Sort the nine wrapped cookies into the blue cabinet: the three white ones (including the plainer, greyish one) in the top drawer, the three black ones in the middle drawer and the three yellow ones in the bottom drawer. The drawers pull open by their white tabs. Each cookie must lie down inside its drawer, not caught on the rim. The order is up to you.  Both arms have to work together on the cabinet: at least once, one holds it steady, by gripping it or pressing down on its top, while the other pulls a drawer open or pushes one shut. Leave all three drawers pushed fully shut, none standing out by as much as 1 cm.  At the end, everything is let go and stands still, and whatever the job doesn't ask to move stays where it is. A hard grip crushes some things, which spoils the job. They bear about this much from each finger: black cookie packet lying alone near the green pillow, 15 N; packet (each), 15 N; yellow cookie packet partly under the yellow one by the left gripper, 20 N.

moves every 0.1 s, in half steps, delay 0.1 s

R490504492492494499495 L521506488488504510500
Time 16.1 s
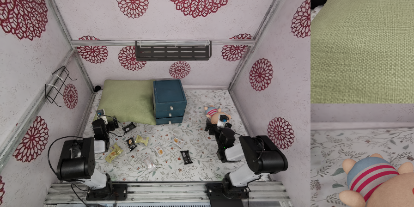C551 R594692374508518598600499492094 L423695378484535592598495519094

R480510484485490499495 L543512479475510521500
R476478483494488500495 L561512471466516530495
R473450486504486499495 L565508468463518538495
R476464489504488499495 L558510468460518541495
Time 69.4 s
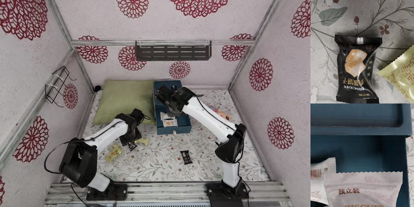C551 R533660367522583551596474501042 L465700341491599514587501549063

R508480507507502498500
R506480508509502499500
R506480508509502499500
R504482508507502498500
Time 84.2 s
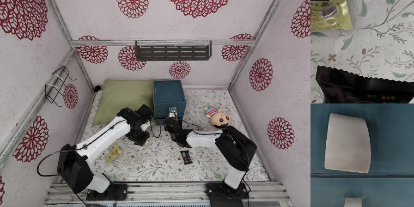C551 R525692379495541591600499506026 L482682331508599506588496452040

R496508511498500499495
R498504506497500501495
R499502504499500502495
R500502500498500499495
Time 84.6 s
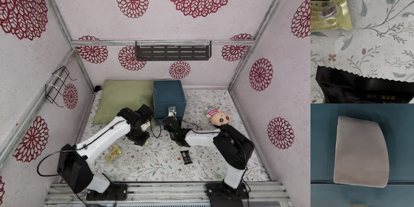C551 R524692380494541591600499507019 L482682331508599506588496452040

R502504501498500499495
R504504499498502499495
R506504500499502497495
R506504500501502498495
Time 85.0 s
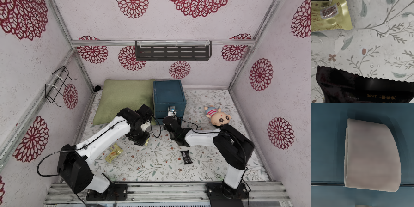C551 R523692380493542591600500508014 L482682331508599506588496452040

R506504500501502498495
R506504500501502498495
R512504483499504496508
R516504467499506496500
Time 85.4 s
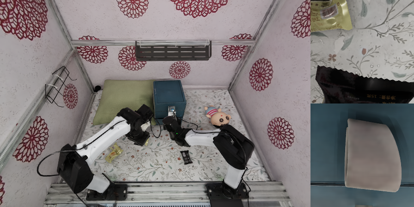C551 R523692380493541591600500508014 L482682331508599506588496452040

R520504444500506494500
R527506425500508494500
R528506410499506491500 L514488509501514498500
R528506410499508491500 L527476518501526496500
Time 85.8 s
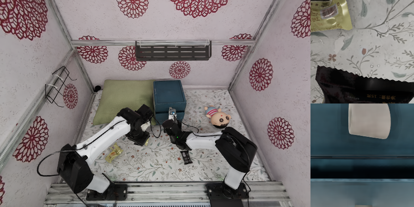C551 R524692370494541591600500507014 L483681332508599506587496451040

R531506409497506490500 L545468533504538495500
R532506410498506489500 L555466537506548494500
R532506410498506489500 L555476535505552493500
R532506410498506489500 L552484532502556494500
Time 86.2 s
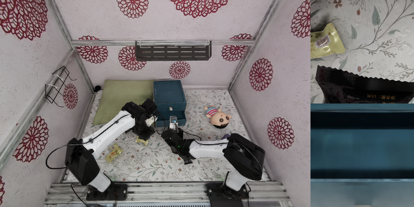C551 R525692359495541591600499506014 L490677338512599509577496437040

R532506412500504489500 L551490531501556498500
R529504413499504491500 L551494529498558499500
R521502423499502496500 L552496527496558501500
R512500432499500502500 L551496525493558502500
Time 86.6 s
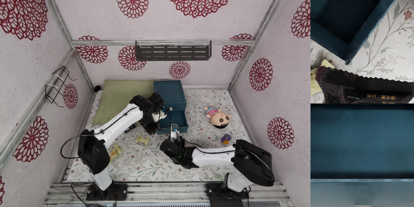C551 R526692347496541591600498505014 L499676346515599506559496419040

R511498453 L551496523493558502500
R509498469 L554496521494560500500
R509498482499498502522 L557496525496560494500
R507498486499498502522 L562496529498558489500
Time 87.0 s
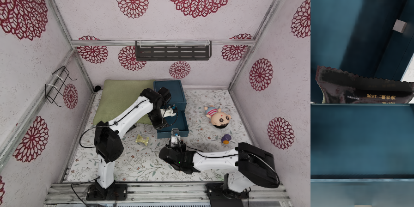C551 R527693343496541591600498505023 L509676354516599502536496407040

R520496463498498493513 L557498531501556485500
R532494439495498483500 L552500533504554482500
R530492428489498490500 L533500516502540488500
R528494429483498500500 L517500500499526491500
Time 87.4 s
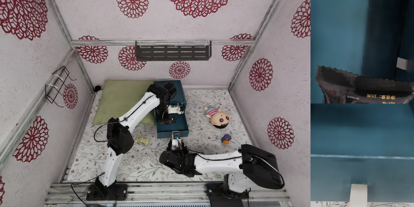C551 R529693336496544590599493508035 L518676361523597502512499401040

R537504439469500504507 L503498491495514496500
R547514440456498503507 L499496491495508496500
R556528439445494499513 L499498491495506496500
R559538436442492496510 L500498494495504496500
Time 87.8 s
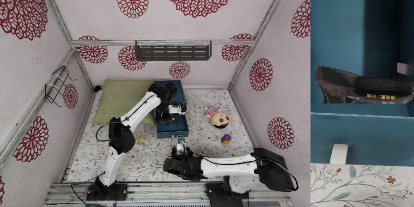C551 R534692328494556582600497509047 L518676360524597500507499400040

R546538449453492494505 L499498496
R548544449457492491509 L497498497
R545544452459492490509
R542538454460492492505
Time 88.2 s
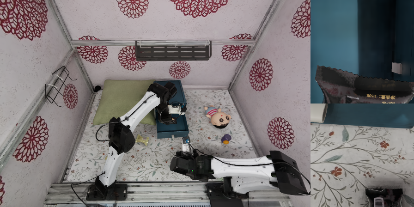C551 R540696322493571570599498513060 L518676359525597498506496400040

R536530460466492494500
R530526464470492496505
R529524468474490495505
R525522471479492494500
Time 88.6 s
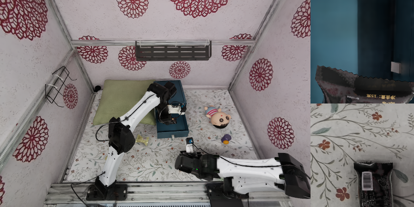C551 R545698318492580559599499514065 L518676359526597498506496400040

R524518475481492495500
R521518476481492495500
R523518476481492495500
R521516476482490496500
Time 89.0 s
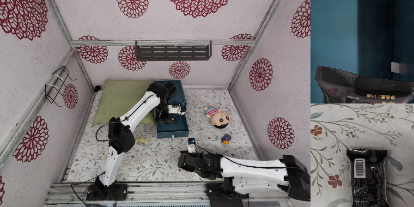C551 R548700317492584554599500515065 L518676359526597498506496400040

R516514480486492497500
R511512483489492496500
R507512486491494497500
R507510488492494497500
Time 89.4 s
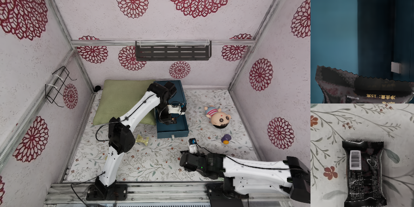C551 R548700316491585552599500517065 L518676359526597498506496400040

R507510488492496497500
R507510488495496496500
R505506491494496498500
R504504495
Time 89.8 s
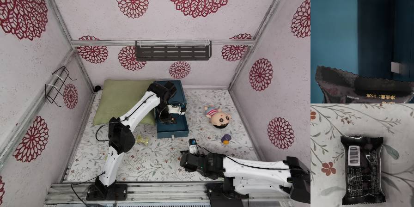C551 R549701315492587549598499518065 L518676359526597498506496400040

hold
hold
hold
hold
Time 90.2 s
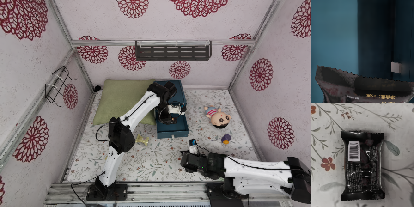C551 R549701314491587548598500519065 L518676359526597498506496400040

hold
R483510517502500507500 L502520501499500504500
R469522533503500514500 L502540501495502507500
R466534547506498513500 L498562499492502512500
R464540553507496511500 L496582494486502514500
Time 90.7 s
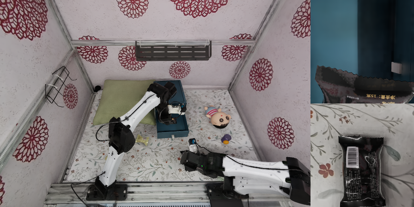C551 R549705318491587549599501517065 L518678359524597497506495400040

R466544547505496510500 L494588492486502516500
R468548542506494508500 L496582492486502516500
R475546529506494508500 L496570492489502513500
R479544524504494506500 L497562490489502513500
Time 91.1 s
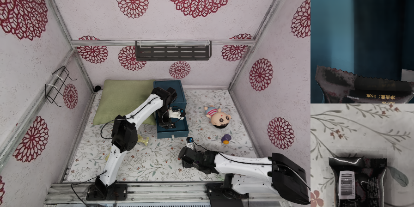C551 R549714323492587549598500517065 L518690359518598489507488401040

R486536516503496503500 L495542490492502510500
R492532510500498500500 L496526492495502507500
R493520508502498501495 L496516492499502504514
R491508507501500503495 L496512492499502504512
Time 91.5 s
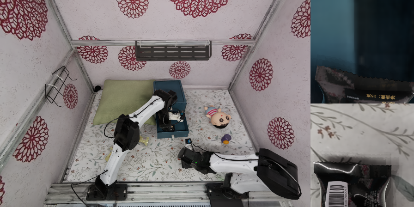C551 R549720324493588548598498519063 L517694359516598487507485401045

R489500507502500505495 L496512492499502504507
R492500506501500503495 L498508493
R492502504501500503495 L498506493
R492502504501500503495 L498504495
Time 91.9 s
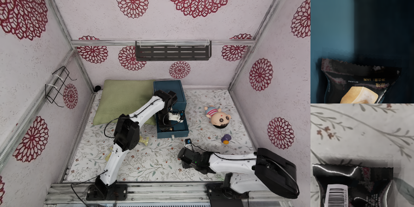C551 R549720324492587548598498519054 L517696358514598486507485401053

R492500504501500503495 L499502496
R495500502501500503495
L503496499
L502496501
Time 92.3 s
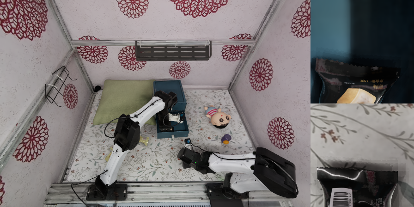C551 R548720325491587549598499519049 L517696358514598485507484401053

L500496500
L500496500
L499496502
R503500499500500500495 L501472503506500496500
R503500499500500500495 L503450503510498491500
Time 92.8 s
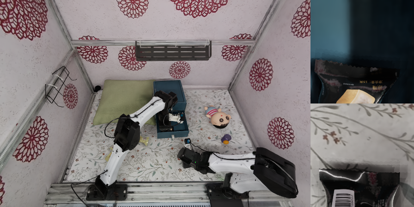C551 R548720325491587549598500519046 L517696358514598486507485401053

R500500500500500500495 L502422507515496486500
R500500500500500500495 L502398513522496480500
R500500500500500500495 L485392518526490480500
R500500500500500500495 L470398523530486481500
